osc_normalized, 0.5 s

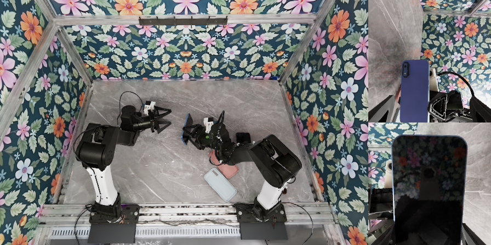R 333 -5 104, 49 80 -34, -15 -30 -94, 72. L 398 86 141, 30 -95 -10, 7 -8 99, 94. Camera -121 10 970, 51 0 -86, -1 -100 -1

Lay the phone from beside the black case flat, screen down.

[-0.009, 0.060, 0.021, 0.150, 0.006, -0.030, -0.16, -0.009, -0.065, 0.037, -0.057, 0.020, -0.120, -0.99]
